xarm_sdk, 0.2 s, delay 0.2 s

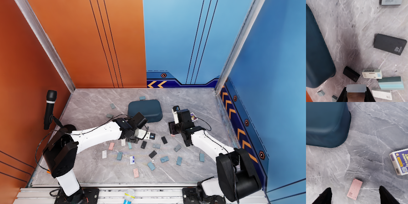R 354 -194 105, 66 19 -73, 27 -96 0, 65. L 301 34 86, 42 -8 -90, -89 18 -43, 23. Camera -126 -65 872, 65 0 -76, 0 -100 -1
right.set_servo_cartesian([354.0, -194.2, 105.2, 180.0, -43.5, 15.8])
right.set_gripper_position(588)
left.set_servo_cartesian([300.9, 33.7, 85.7, -154.7, 0.3, -101.1])
left.set_gripper_position(205)

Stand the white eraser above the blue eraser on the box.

right.set_servo_cartesian([330.6, -189.3, 69.0, 180.2, -43.4, -3.1])
right.set_gripper_position(401)
left.set_servo_cartesian([355.9, 30.2, 127.1, -140.8, -15.1, -85.9])
left.set_gripper_position(109)
